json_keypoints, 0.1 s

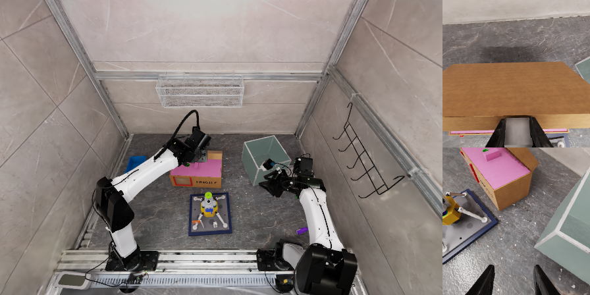R 271 -245 203, 48 60 -64, 78 -62 0, 41. L 393 51 238, 63 -4 -78, -5 -100 1, 24. Camera -131 -48 905, 65 -1 -76, 0 -100 1
{"right": {"points": [213.4, -316.6, 280.3, 246.8, -225.6, 203.2, 294.8, -263.7, 203.4]}, "left": {"points": [318.0, 55.2, 331.2, 392.3, 29.0, 238.1, 394.4, 73.0, 237.8]}}

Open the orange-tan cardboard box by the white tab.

{"right": {"points": [213.4, -316.8, 280.1, 247.4, -226.3, 202.9, 294.3, -263.5, 203.1]}, "left": {"points": [353.4, 52.8, 345.7, 438.8, 27.7, 262.7, 441.1, 68.0, 262.7]}}
